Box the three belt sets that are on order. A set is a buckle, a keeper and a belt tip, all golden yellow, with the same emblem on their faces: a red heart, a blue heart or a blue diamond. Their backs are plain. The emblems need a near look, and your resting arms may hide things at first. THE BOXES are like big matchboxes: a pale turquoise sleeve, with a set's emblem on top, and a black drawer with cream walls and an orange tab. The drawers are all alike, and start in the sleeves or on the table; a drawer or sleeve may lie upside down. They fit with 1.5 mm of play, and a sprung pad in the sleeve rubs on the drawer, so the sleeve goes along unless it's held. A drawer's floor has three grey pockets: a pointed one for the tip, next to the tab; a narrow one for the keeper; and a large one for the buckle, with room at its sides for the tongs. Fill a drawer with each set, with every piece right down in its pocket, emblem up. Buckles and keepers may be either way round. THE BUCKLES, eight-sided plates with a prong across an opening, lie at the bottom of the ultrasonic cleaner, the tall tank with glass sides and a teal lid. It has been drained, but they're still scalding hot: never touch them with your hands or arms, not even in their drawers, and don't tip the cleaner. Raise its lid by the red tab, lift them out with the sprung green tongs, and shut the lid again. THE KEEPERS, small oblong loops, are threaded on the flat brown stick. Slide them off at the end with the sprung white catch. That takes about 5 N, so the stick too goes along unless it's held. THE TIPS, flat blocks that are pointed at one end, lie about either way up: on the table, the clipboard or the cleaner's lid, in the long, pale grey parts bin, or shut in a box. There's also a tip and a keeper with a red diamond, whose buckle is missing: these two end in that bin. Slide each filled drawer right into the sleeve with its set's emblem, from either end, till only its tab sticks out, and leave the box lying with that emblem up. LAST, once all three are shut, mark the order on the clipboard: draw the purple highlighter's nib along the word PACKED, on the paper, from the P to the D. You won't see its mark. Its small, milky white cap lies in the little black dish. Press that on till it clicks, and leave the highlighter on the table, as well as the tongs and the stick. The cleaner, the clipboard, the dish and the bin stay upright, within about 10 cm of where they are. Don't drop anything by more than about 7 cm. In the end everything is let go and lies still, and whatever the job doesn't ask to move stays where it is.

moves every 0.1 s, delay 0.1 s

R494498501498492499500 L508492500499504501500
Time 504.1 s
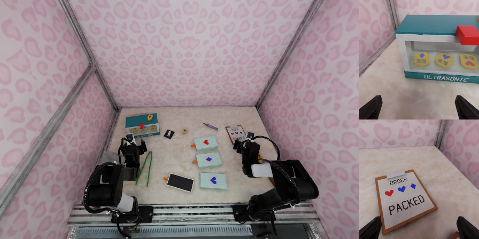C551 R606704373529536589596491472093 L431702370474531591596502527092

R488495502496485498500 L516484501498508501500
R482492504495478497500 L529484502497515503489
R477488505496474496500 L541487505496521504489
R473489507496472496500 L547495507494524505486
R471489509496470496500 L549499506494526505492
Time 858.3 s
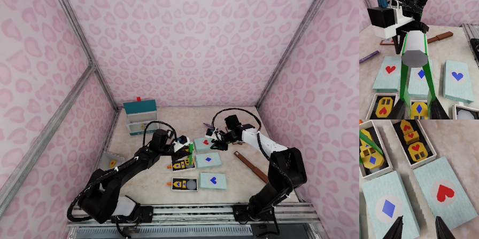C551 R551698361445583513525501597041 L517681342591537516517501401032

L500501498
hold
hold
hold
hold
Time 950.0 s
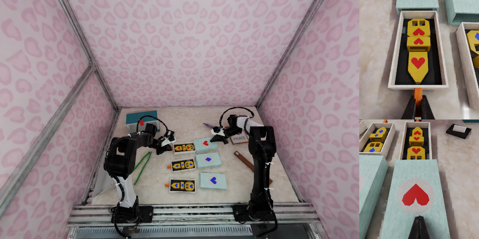C551 R554714377419556484482501598000 L490717364573568509515498401008

R509517503501500492500 L498491504502497506492
R509517503501500493500 L498492504502497505492
R509517503501500493500 L498493504502497504492
R509517503501500493500 L498493504502497504492
R509517503501500492500 L497493505502498504492
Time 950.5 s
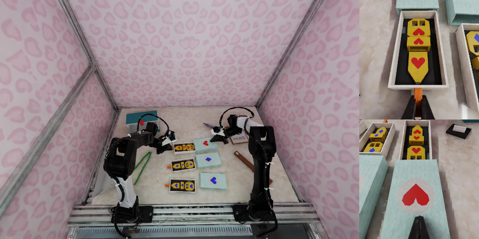C551 R554714377419556484482501598000 L490716364571570509515497401008

R509517503501500492500 L497494505502498503492
R509517503501500493500 L497496505502498502492
R509517503501500493500 L497497504
R509517503501500493500 L498498503
R509517503501500492500 L499499502
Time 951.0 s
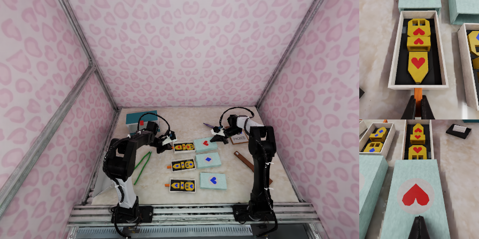C551 R554714377419556484482501598000 L489715365568573511517499401008

R509517503501500493500 L500499502
R509517503501500493500
R509517503501500493500
R509517503501500492500
R509517503501500493500
R509517503501500493500
R509517503501500493500
R507511502501500493500
R505506502501500493500
R503501501501500492500
R501496501501500493500
R505496500501500493540
R508495499501500493540
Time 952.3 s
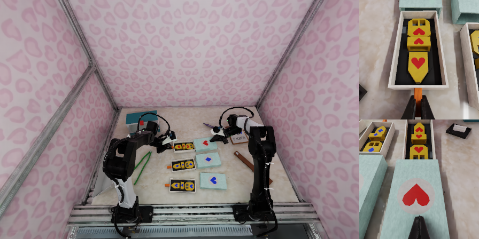C551 R554714378419557485481500598007 L489715366568573512518500402008

R512495497500500494540 L501499498
R514496493497500493540 L501500496
R514496492497500494540 L501500496
R514496492496500494527 L501500496
R514497492496500493511 L501500496
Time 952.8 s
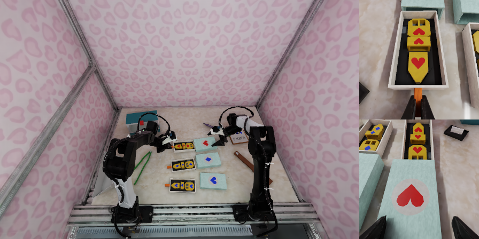C551 R554713379420558486481497598085 L489715366567573513518501402008

R514497492497500494500 L502500496
R513497495498500494500 L502500496
R512497497500500495500 L501500497
R509496499501500496500 L501500497
R506494502502500498500 L501499498
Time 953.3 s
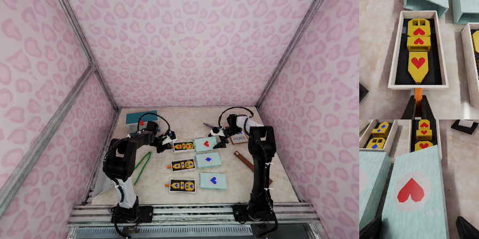C551 R555714376423561482479503598091 L489715366568573512518500402008

R505493505503501499500 L501499498
R503491506504501501500
R501491507504502502500
R498490506503502503500
R495490503501501504500
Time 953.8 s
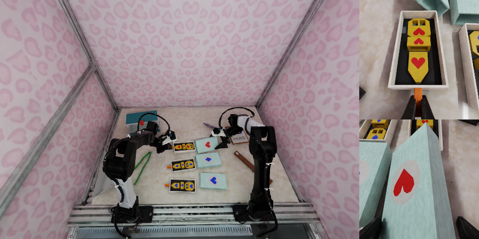C551 R558715376426565483479502598092 L489715365568572511517499401008

R494491500499501504500
R494492498498501504500
R494492498498501504500
R494493498498501504500
R495493498498501503500
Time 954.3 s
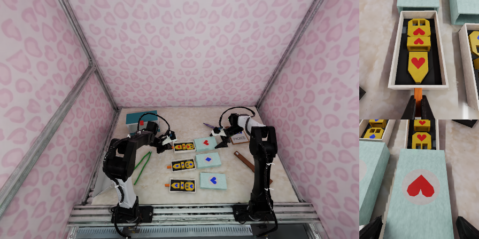C551 R558714377425565484479500598092 L489715365568572511517499401008

R497495498498501502500
R498497498
R499499498
R500500499
hold
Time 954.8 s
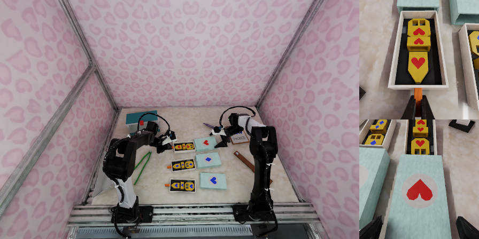C551 R557713377424563485480500598092 L489715365568572511517499401008

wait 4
R500504501
R500508501500501500500
R500508501
R500511501500502500500
R499513500
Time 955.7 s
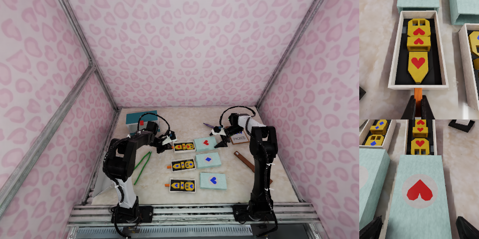C551 R557713377424563485481501598092 L489715365568572511517499401008

R499514499
R499514500500502500500
R500516500
R500515499
R500511500
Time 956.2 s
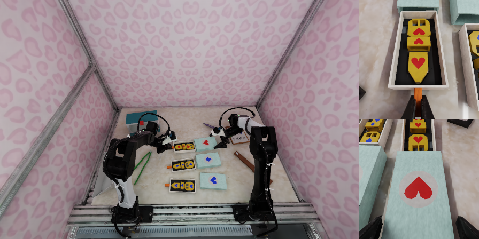C551 R557715377423563486483501599092 L489715365568572511517499401008

R499510499
R499510498
R499510497
R500510497
R500508498
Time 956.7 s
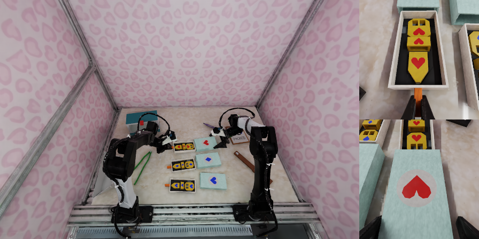C551 R557716377423563487484500599092 L489715365568572511517499401008

R500506499
R500504499
R500504499
R500503499
R500503499
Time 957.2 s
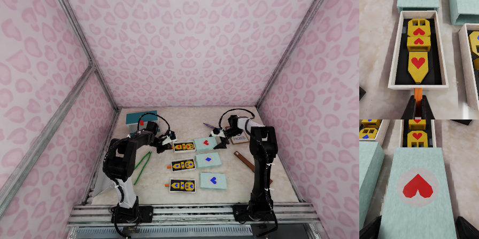C551 R557717377423563487484500599092 L489715365568572511517499401008

R500503499
R500503499
R500503499
R500503499
R500502499
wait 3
R500500500500501500460
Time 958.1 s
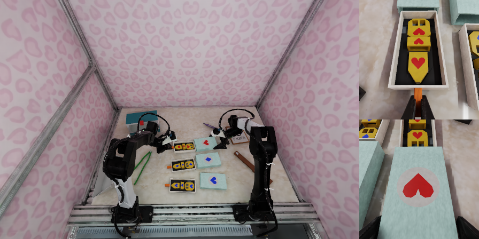C551 R557718377423563487484500599092 L489715365568572511517499401008

R500500500500501500460
R500500500500501500460
R501500501500500499460
R501500501501500499460
hold
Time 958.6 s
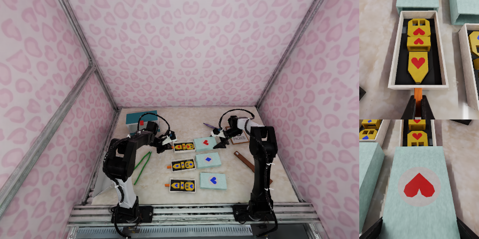C551 R557718377422562487484501599080 L489715365568572511517499401008

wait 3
L501499503500501500492
L502498506500502501492
L502498506
L501502504
L501501501
L501498501
L501499501
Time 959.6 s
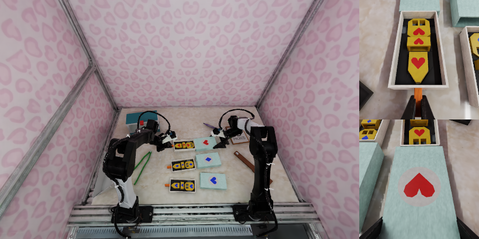C551 R557718377422562487484501599080 L489712367568573512516501401008

L501500500
L501502499
L501503499
L502504500
L503505500499501499492
L504506500
L506507500499501498492
L505512501500500495492
L504515502500500492492
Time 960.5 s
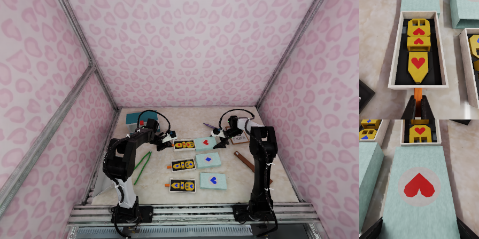C551 R557718377423562487485501599080 L490711367568573512516501401008

L504519501500500490492
L505517500499500491492
L506517500499501491492
L505516501499500492492
L505518501500500491492
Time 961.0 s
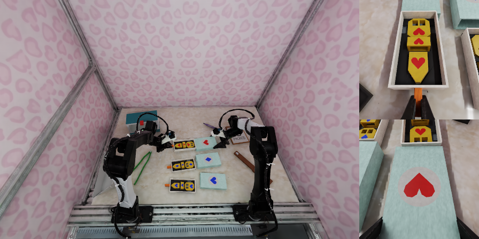C551 R557718377423562488485501599080 L490714368572568513516501401008

L506518501500500491492
L505516501500500492492
L505513501499500494492
L505511501499500496492
L505510500499500497492
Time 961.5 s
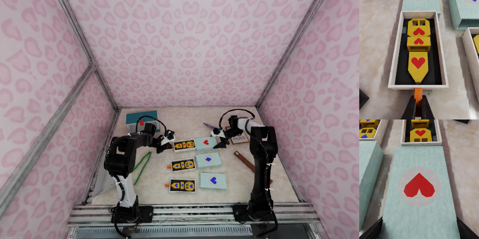C551 R557718377423562488485501599080 L490717368577563513516502401008

L505510500499500497492
L505510500499500497492
L504509500
R498500499 L503507500
R497500498 L503505499
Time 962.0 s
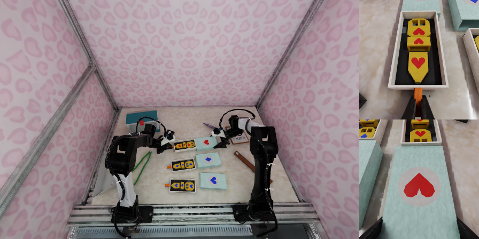C551 R558718377423563488485501599080 L490718368579560513516501401008

R497500498 L502504499
R497500498 L502504499
R497500498 L502504499
R497500498 L502504499
R497500498 L502503499
R497500498 L502503499
R497500499 L502503499
R498500499 L502503499
R498500499 L502503500
R498500499 L502503500
R498500499 L502503500
R498500499 L502503500
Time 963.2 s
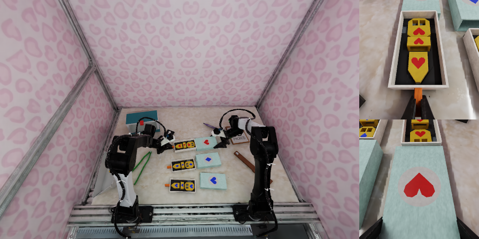C551 R558718378423563488485500599080 L491718368579560513516500401008

R498500499 L498503499
R498500499 L494503499
R498500499 L490503498
R498500499 L487503497
R498500499 L487499496499500505492
L490494494497501509492
L491488494496500514492
L491481497497500518492
R503500500 L492481497500501515492
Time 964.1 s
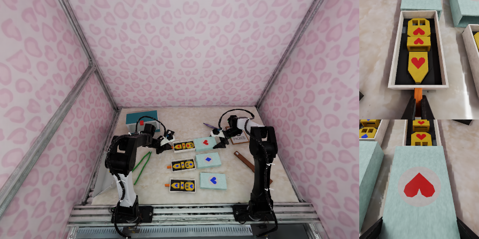C551 R556718377423563487484500599080 L489718367576564511516498401008

R503500501 L492484496501501511492
R503500500 L492489496501501507492
R503500500 L493491496501501505492
R503500500 L493490497501501505492
R503500500 L493490497501501505492
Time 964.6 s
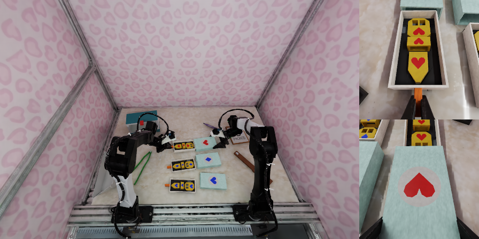C551 R556718377423563487484500599080 L489716367571570511516499401008

R503500501 L493491497501501504492
R503500500 L494493498
R502500500 L495497499
R502500501 L497499500
R502500501
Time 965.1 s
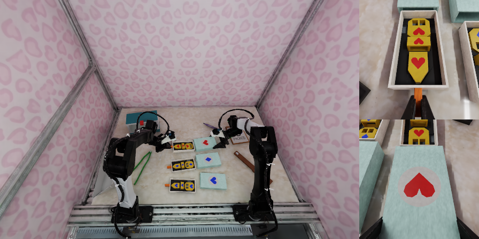C551 R556718377423563487483500599080 L488714366568573510514500401008

R502500501
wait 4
L502500501
L503500501
L505501501500498499492
L507501501
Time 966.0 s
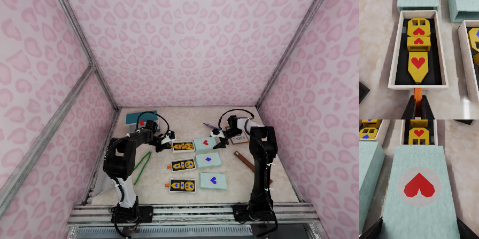C551 R556718377423563487483500599080 L488714366568573510514500401008

L505502501
L504502499
L503499498
L503495497
L503495497
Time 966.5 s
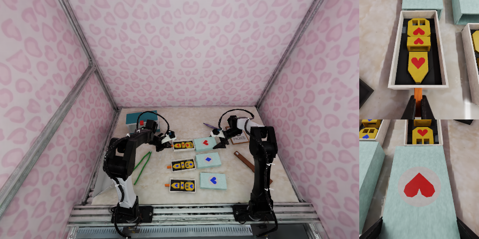C551 R556718377423563487483500599080 L488713367568572512516501401008

L503496497
L503498497
L503499497
L504501498
L504502499
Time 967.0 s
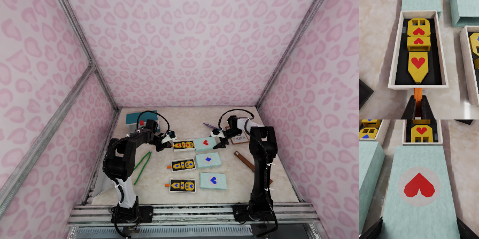C551 R556718377423563487483500599080 L489712367568572511516500401008

L504503501501500499492
L504504501
L504508502502500496492
L503512502502500493492
L502515502502500491492
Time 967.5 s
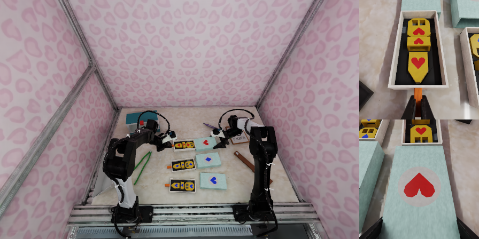C551 R557718377423563487484501599080 L490712367569572512517501401008

L502515500500500492492
L503516498499501491492
L504517498499501490492
L504519498499501489492
L505519499499501489492
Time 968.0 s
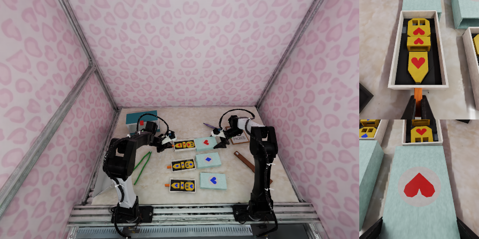C551 R557718377423563488485501599080 L490715368572568514517503401008

L505517499499501491492
L505514498499501493492
L503512498499500494492
L502511499498500495492
L503511499498500495492
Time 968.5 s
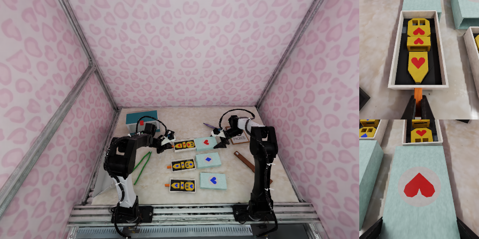C551 R557718377423563488485501599080 L490717368576564515517503401008

L503510498498500496492
L503509498498500496492
L502506499
L502504500
L501503500
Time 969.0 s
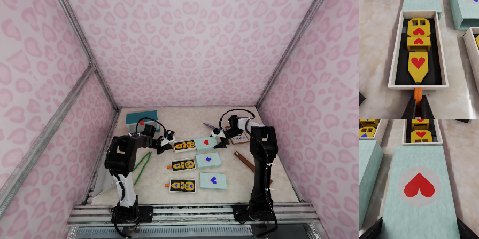C551 R558718377423563488485501599080 L490719368578560514517501402008

R498500499 L501502499
R498500499 L501502499
R498500499 L501502499
R498500499
R498500499
R498500499
R498500499
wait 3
L496501499
L492501498
L489501498
L485501497
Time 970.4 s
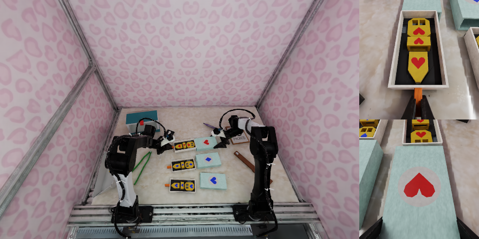C551 R558718377423563488485500599080 L490719368579560514517501402008

L486497496499501505492
L489492493498501509492
R502500500 L491486494497501513492
R505500501 L492477498498500517492
R506500501 L493478498500501514492
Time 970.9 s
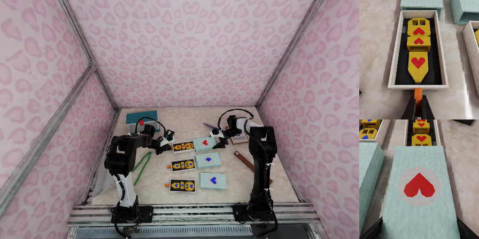C551 R556718377423563487483500599080 L488719367575565512517498402008

R506500501 L492483498501500510492
R505500501 L492489497501500506492
R505500501 L492490497500501504492
R504500500 L492490497500500504492
R503500500 L492490497500500504492
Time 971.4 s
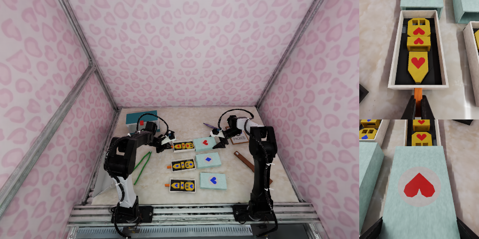C551 R556718377423563487483500599080 L489716367570570512517500401008

R502500500 L492492497500500503492
R503500501 L494494498
R503500501 L496495500
R503500501 L499497501
R503500501 L500497502
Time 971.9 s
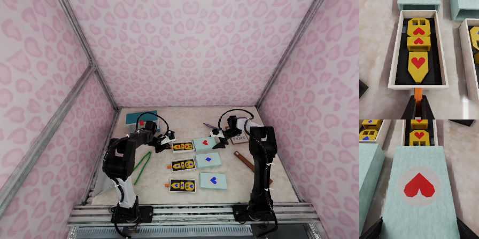C551 R556718377423562487483500599080 L487715365567573510516499401008

R502500501 L500498502
L500498502
L500498502
L500498502
L500498502
L500498502
L500498502
L501499501
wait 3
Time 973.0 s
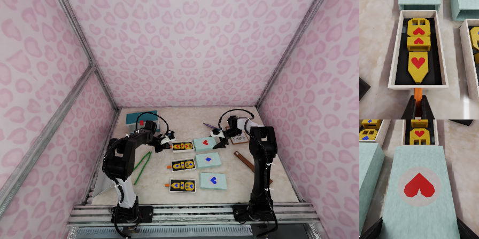C551 R556718377423562487484500599080 L487714366567573511516500401008

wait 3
L503500499499501500492
L504501498
L504501499
L503501499
L502501499
L502501499
L502501499
L502501500
L502501499
L501502498
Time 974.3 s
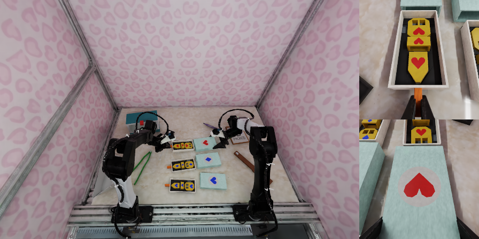C551 R556718377423562487484501599080 L487714367568573512516501401008

L501503497
L501503498
L500503498
L500503498
L500502499
L500502499
L500502499
L502503499
L503505499500500499492
L506505500
